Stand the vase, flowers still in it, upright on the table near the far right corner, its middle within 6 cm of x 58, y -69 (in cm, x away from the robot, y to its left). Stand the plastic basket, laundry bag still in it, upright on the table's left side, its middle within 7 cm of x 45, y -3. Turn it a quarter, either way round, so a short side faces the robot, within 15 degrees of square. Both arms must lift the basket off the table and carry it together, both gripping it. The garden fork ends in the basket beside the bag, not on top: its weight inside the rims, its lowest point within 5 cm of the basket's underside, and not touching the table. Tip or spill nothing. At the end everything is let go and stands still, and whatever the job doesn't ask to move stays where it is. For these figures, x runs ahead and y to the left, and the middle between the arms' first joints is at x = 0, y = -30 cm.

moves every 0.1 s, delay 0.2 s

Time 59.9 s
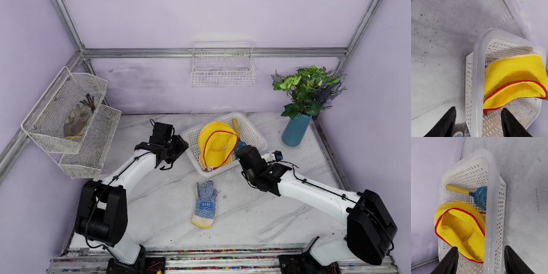C550 R541682374502563578531573440055 L475684388535572561567436538055

R505511498496502497500
R506511498496502497500
R506510498496502497500
R506510498496502496500
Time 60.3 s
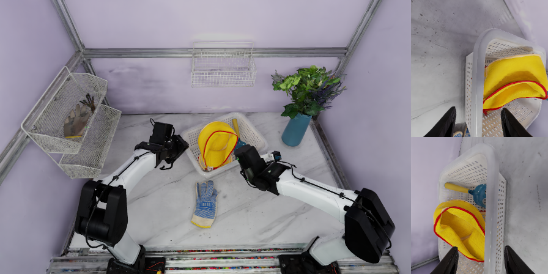C550 R540682375501564577530573439055 L475684388535572561567436538055

R505509498497502496500
R504507499498501497500
R503503500
R503500500
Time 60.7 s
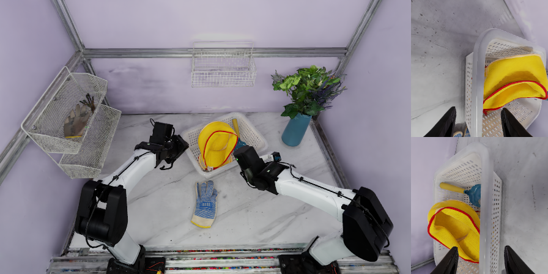C550 R540684374503566575531571437055 L475684388535572561567436538055

hold
hold
hold
hold
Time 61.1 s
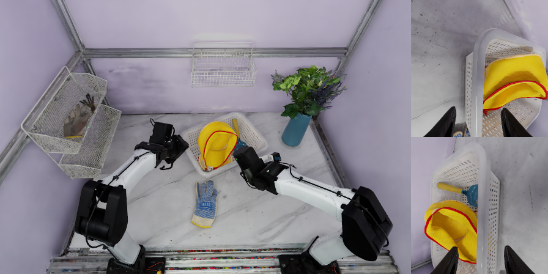C550 R540685374503567575531570436055 L475684388535572561567436538055

hold
hold
hold
hold
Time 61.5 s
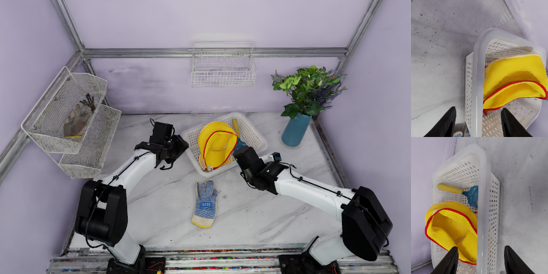C550 R541685374504566575531570436055 L475684388535572561567436538055

R500504503500501500500 L501505504501501500500
R499508506 L502509507
R499516514500502500500 L506517514501503500500
R499520519500503501500 L508520519501503500500
R500518519501503501500 L508516519502503500500
R499513518 L509510517503503499500
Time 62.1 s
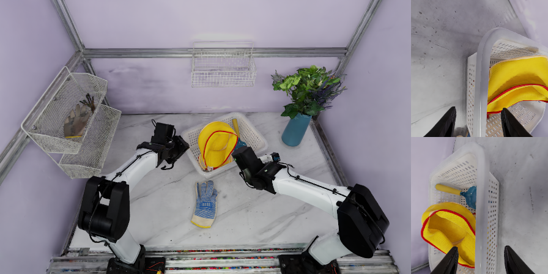C550 R541688376506567574531569435055 L475689390534573559567437539055

R497508517502500502500 L509505515505503499500
R498508515 L510503514505503499500
R497508513 L510504512504503499500
R496506512 L510503510503503499500
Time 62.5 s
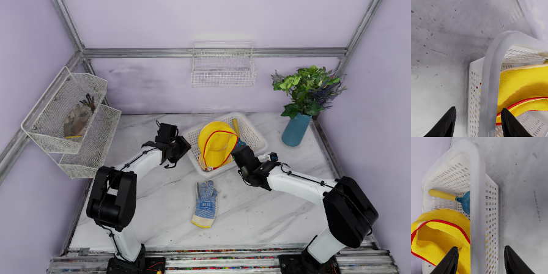C550 R542693381508567574529570434055 L476695395534574558567438539055

R495504510 L509501508503503499500
R495504509500497502500 L508501507503503499500
R494504509500497502500 L508502506503503499500
R494505510500497502500 L509504506502503499500
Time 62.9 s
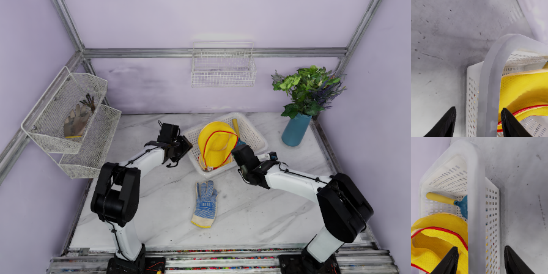C550 R543695383510566574528570434055 L478697397535573559567437539055

R493505508500497502500 L508502505502503499500
R493502507500497502500 L507500504502503499500
R493499505500497502500 L506498502503502499500
R493499504500497502500 L506497502503502499500
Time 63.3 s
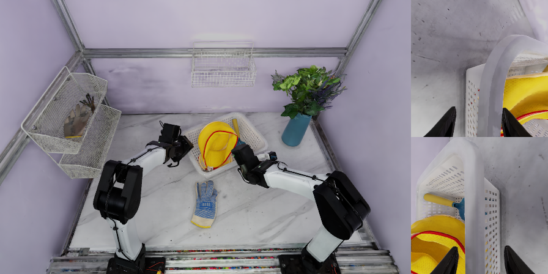C550 R543697385510566574528570434055 L478699399535573559568437538055

R493499504500497502500 L506498501502502499500
R494500504500497502500 L505499500
R495500503500497501500 L504500500
R496500502 L502500500
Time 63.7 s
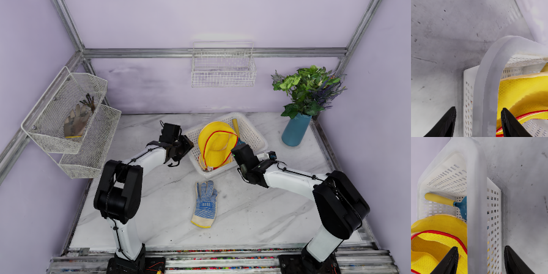C550 R542697385509566575528570435055 L479698399535572560567436537055

R498500501
hold
L500502499
L500502499
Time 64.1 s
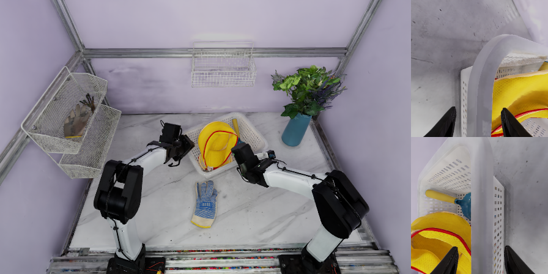C550 R541697386507566575529570435055 L480697400536571560567435536055

L500502499
L500502499
L500501499
hold
R500500500500501500460 L499501499500500501460
R500500500500501500460 L500501499500500501460
R500500500500501500464 L499501499500500501465
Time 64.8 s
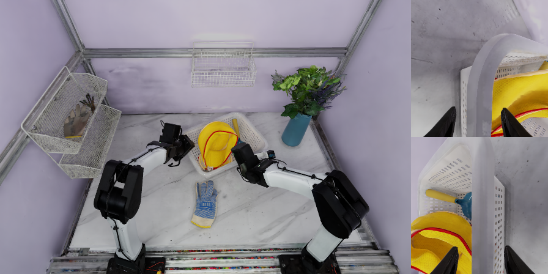C550 R541697386506566575529571435045 L480698400537571560567435536045

R500499500500500500484 L499501499499500501484
R500499500500500500485 L499501499499500501484
R500499500500500500485 L499501499499500501485
L499501499
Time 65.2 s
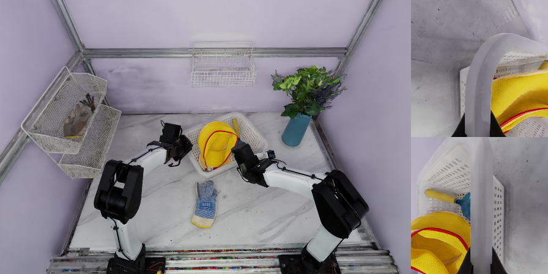C550 R541697386506566575529570435016 L480697400537571560568435535017

R500496500 L499498499
R500493500 L499495498
R500486500 L499487498
R500479500 L499480498
R496469501501498501490 L494470494500498500490
R492460502502495501490 L490461490501496500490
R484455504503490502490 L481455483502491500490
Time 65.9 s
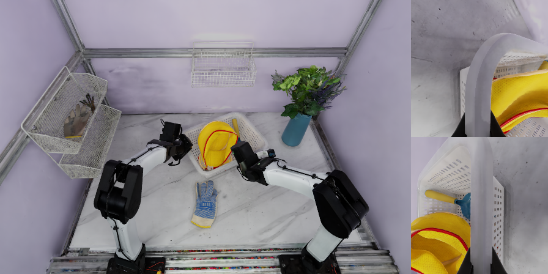C550 R541695386507568573530569434016 L480696399536572559568436537017

R478451507504487502490 L474450479504488500490
R472454511506483502490 L468455476506484500490
R469462512505481502490 L465465472506482500490
R473474508504482501490 L467476478504483500490
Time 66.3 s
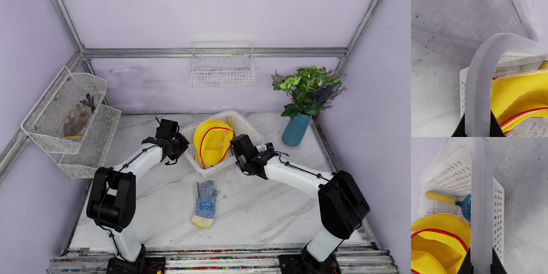C550 R537688387501569572534567435016 L475688394531574560565438544017

R468483509503479500490 L465483479503481500490
R463491510502477498490 L463484479505478500490
R466494510502479498490 L466484482506480501490
R461491512503477499490 L463482481507478501490
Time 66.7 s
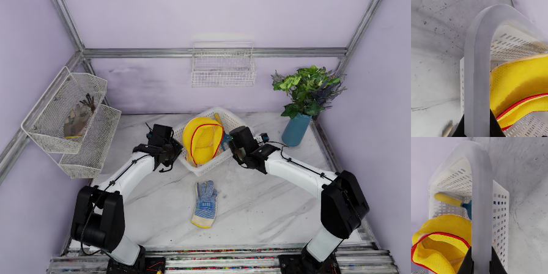C550 R529681390488568573541570441016 L468685384522575562558438554017

R459489514505476499490 L462480481508477502490
R465489512505479499490 L467481487508481502490
R462491511504478499490 L467482486508480502490
R459491512504477499490 L467483484508479502490
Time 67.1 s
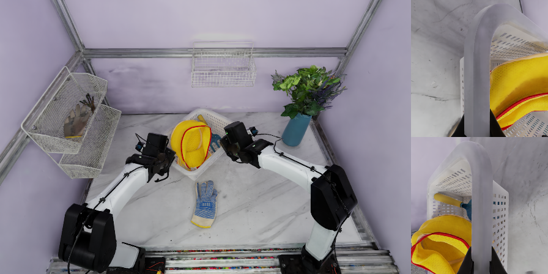C550 R518681393474569568552569450016 L460685376509576565546439565017

R462491510504479499490 L469484486507481502490
R461493509504479500490 L469484485507480503490
R460493509503478499490 L469485484506480503490
R462493508503479499490 L471486485506481503490
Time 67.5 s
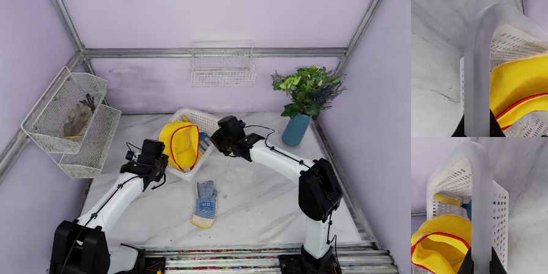C550 R507681397462568563559570460016 L453684370497575566535439571017

R459495508503478499490 L469488484506479503490
R458498506503478499490 L470491483506479503490
R460499506503479499490 L472492485506480503490
R459504505503478500490 L472496485505480504490
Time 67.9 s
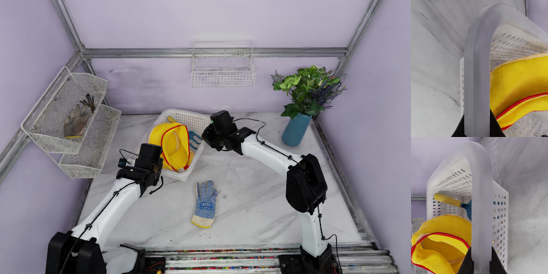C550 R495680401452567556565570471016 L446684365486575565522439576017

R459507505502479499490 L473499485505480504490
R466506503503481499490 L477498488505483504490
R470512501503483500490 L478504489505484504490
R476515500503485499490 L481508491505487504490
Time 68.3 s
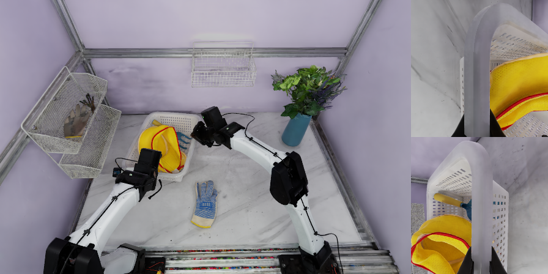C550 R483683404443567547569571482016 L441686360474575561509439578017

R479511501504487500490 L483505494506488504490
R484511501504489500490 L483505497506490505490
R490509500504491500490 L486503500506493505490
R493509501505492500490 L487504502507494505490
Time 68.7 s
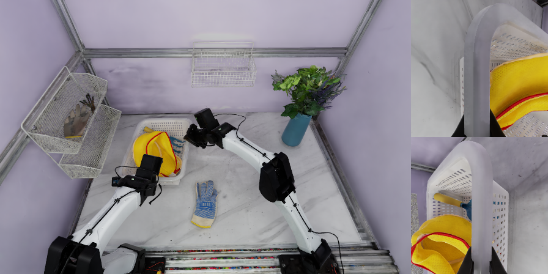C550 R476690405439568540570570488016 L438692356469576557501440580017

R494510501504493500490 L487502501506494505490
R495512500503494500490 L488503501505494505490
R496514499502495500490 L488503500503495505490
R497516498502495500490 L488505500503495504490
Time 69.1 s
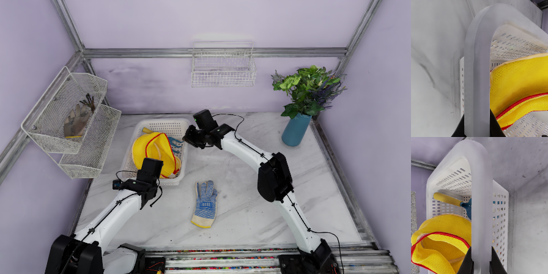C550 R474691405438567540570571491016 L438695357467574559500437578017

R498519497501495500490 L489506499502495504490
R498517496501495499490 L490504498502496504490
R500517496500496498490 L491505497501496503490
R501519495500496497490 L491506497501496502490
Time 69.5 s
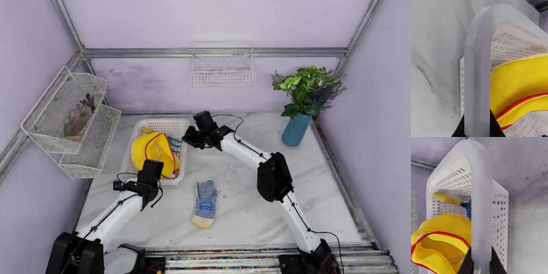C550 R474693406436565541569572493016 L437697357466572560501436577017

R501518495500496497490 L491506497501496502490
R501518494499496497490 L492505496501496502490
R502517493499495497490 L493505496500497501490
R502517493499496496490 L493505496500497501490
